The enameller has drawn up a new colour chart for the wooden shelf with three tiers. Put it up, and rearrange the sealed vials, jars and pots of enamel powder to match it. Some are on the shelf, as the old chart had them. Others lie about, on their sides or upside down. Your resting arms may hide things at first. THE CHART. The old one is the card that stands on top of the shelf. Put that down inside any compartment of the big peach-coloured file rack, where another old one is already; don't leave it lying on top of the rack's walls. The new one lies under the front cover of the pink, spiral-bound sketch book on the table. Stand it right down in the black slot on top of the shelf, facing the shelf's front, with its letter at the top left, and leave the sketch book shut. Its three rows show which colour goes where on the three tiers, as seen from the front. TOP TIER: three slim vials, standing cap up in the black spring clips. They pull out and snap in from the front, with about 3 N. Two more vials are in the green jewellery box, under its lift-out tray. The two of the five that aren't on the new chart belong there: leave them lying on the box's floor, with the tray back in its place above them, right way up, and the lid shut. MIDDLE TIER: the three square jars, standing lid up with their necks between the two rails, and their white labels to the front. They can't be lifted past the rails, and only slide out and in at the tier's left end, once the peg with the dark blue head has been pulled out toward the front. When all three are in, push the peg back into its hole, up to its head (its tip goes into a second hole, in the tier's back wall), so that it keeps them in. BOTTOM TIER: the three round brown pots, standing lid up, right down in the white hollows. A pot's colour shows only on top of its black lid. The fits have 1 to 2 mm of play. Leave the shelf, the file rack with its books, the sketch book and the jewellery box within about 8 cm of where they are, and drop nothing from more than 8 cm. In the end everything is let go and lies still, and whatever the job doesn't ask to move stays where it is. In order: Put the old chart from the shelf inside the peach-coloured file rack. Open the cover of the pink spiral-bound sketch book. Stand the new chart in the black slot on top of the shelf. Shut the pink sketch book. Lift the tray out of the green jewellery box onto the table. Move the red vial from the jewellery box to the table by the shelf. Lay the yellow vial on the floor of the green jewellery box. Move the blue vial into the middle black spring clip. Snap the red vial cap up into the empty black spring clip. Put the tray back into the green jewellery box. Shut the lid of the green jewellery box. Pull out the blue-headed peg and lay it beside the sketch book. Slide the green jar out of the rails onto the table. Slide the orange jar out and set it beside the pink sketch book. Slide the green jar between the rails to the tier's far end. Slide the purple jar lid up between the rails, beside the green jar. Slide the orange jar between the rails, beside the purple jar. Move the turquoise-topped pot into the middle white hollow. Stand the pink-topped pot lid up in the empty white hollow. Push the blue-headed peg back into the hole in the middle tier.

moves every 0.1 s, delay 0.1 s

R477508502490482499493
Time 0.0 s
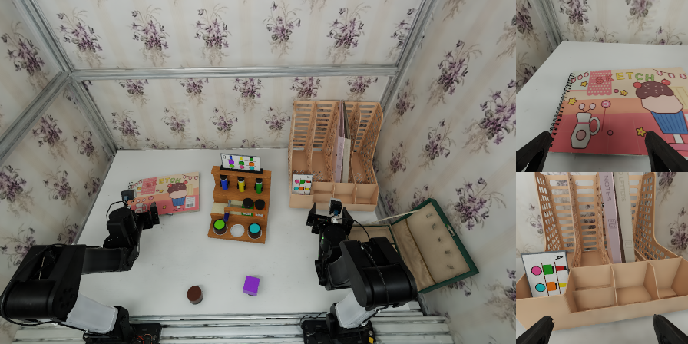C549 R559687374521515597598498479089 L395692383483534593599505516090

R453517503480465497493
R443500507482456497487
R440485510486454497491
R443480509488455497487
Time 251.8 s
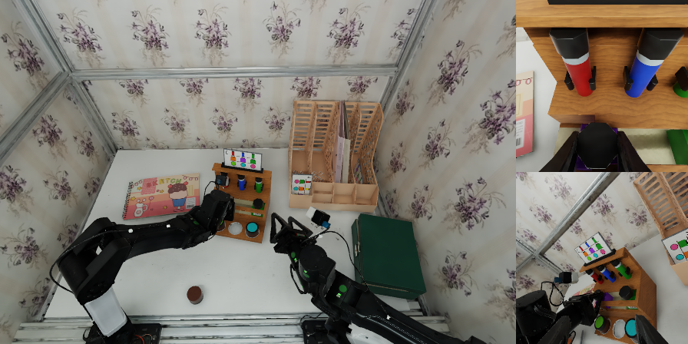C549 R515655346467511594575563519057 L471688387518549585598500479034

L499502500
L499502499
L499502500
hold
L501502499
L503502498
L506502498
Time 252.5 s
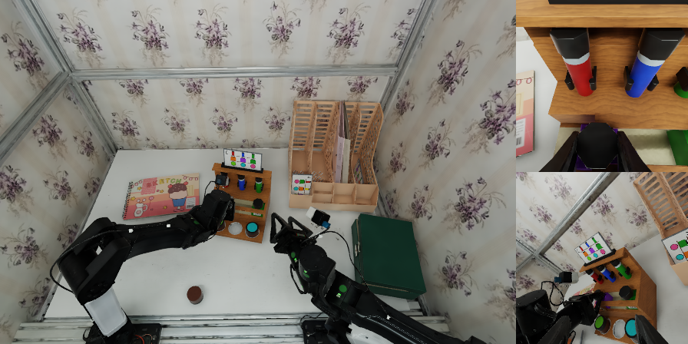C549 R515655346467511594575563519057 L471688387517549585598500480034

L508502498
L510502497
L512502497
L510502497
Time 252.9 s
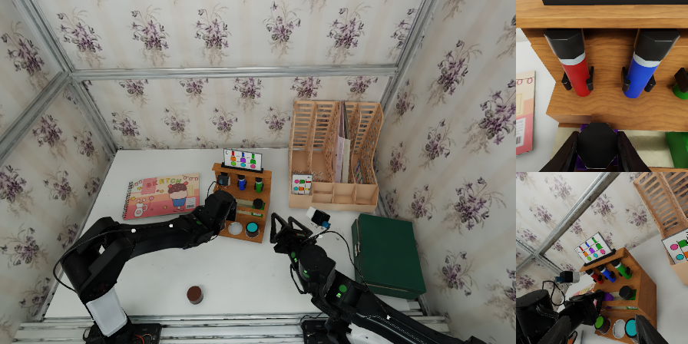C549 R515655346467511594575563519057 L473688387515549586598502482034

L508502497
L508502497498503499514
L508502498498504499505
L508502498499504499500
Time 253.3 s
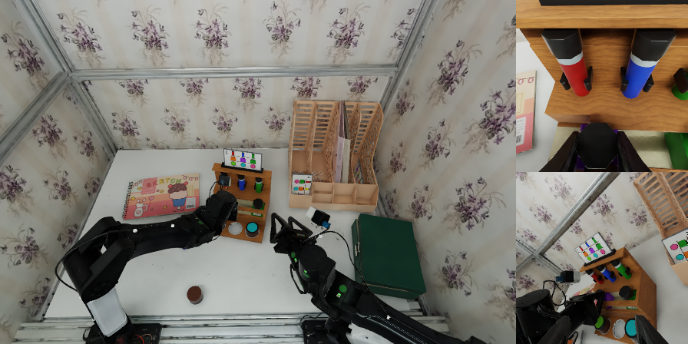C549 R515655346467511594575563519057 L473688386514549586598503482038

L507501498499503498500
L506499498500503498500
L505499499500502498500
L504499499
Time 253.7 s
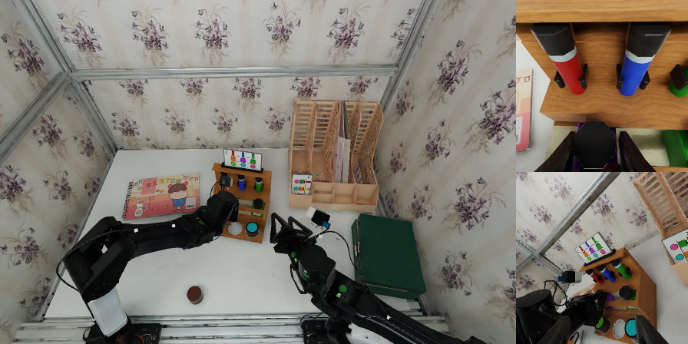C549 R515655346467511594575563519057 L474689386516550585598502481039

L503499500
L502498500
L505500499500501498500
L509502499500502497500
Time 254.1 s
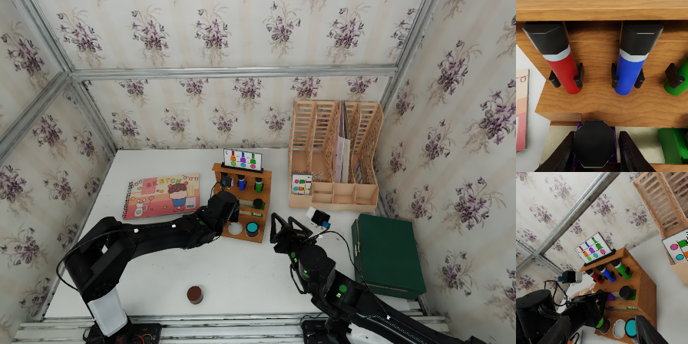C549 R515655346467511594575563519057 L475689386517550585598501480039

L509505497499501498500
L508508497
L512507496499498500500
L516507495498498502500
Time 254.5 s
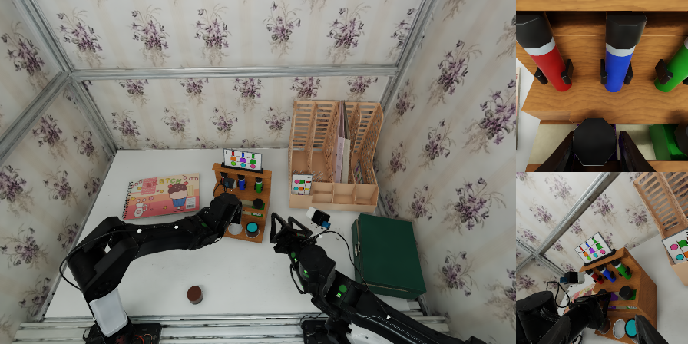C549 R515655346467511594575563519057 L478690385520550584598499478039

L520506494498498502500
L517506493498498503500
L510506494498497503500
L504505496499497504500
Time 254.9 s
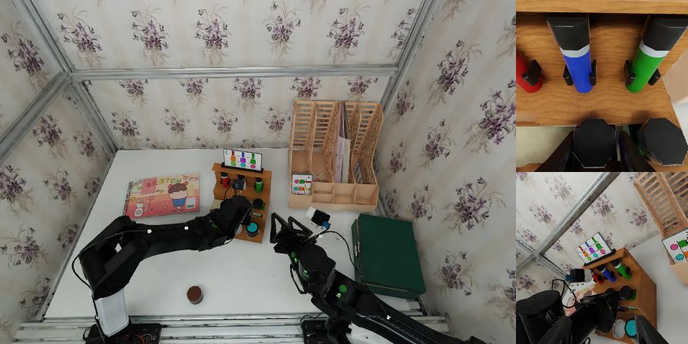C549 R515655346467511594575563519057 L487690383522550584597497476039

L503504496499497503500
L504503496499498503500
L502504498499498503500
L500504499499498503500
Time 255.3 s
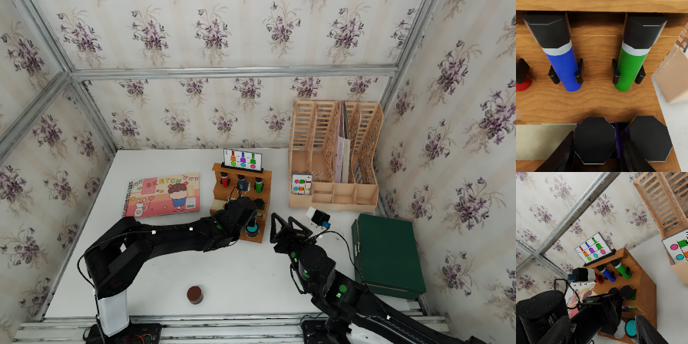C549 R515655346467511594575563519057 L489690382521550584597498477039

L500504499
L500503498
L500503498
L500503498
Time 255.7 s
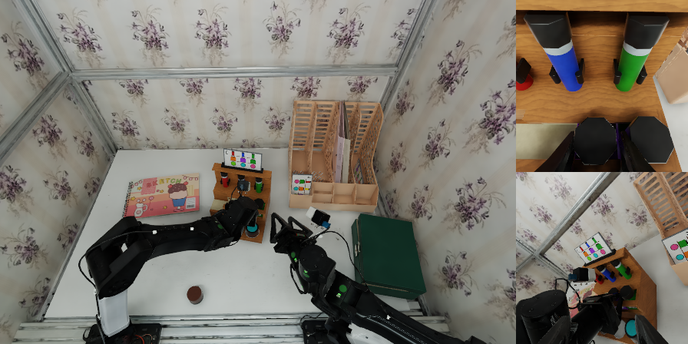C549 R515655346467511594575563519057 L489690382520550584597498478039

L500503498
L500503498
L500503499
L500503499
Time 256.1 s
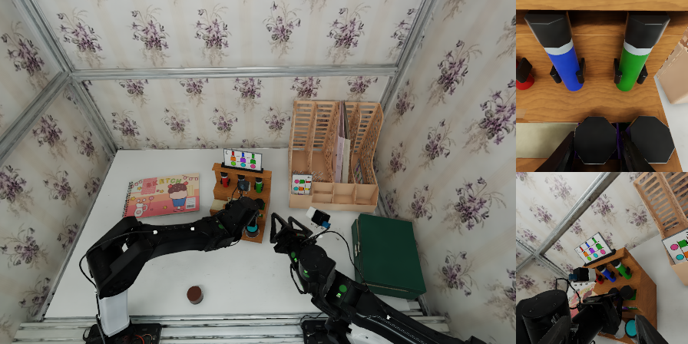C549 R515655346467511594575563519057 L489690382519550584598499479039

L500503499
L500503499
L500503499
L500503499
L500503499
L500502499
L500502499
L497500496
L495498492498501501500
L492493486498501502500
L489488479497501502500
L480483468497502502506
L473479462497503501506
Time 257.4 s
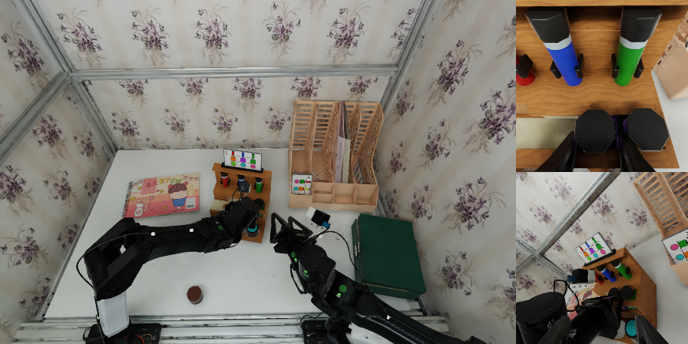C549 R515655346467511594575563519057 L489689377520553582597501476041

L452483465495503500506
L437486473495502499500
L425491477494501500500
L421495479494501501500
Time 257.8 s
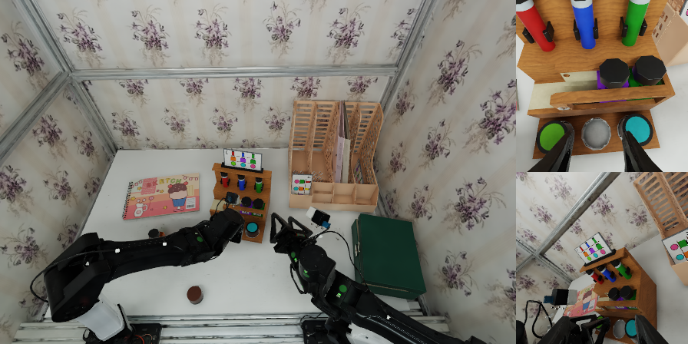C549 R515655346467511594575563519057 L473688365523560576596500471046

L423498477494502502505
L426501474493504503505
L429502472493506503500
L430504470493507503500
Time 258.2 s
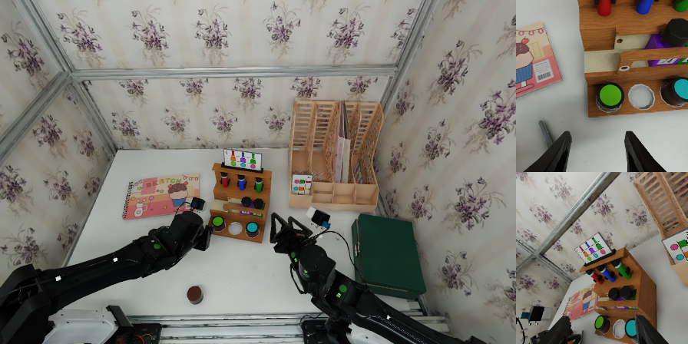C549 R515655346467511594575563519057 L450689358523567570595499470050

L433505469493509502500
L437505468494511502500
L436500475498507501506
L435496481502504501506
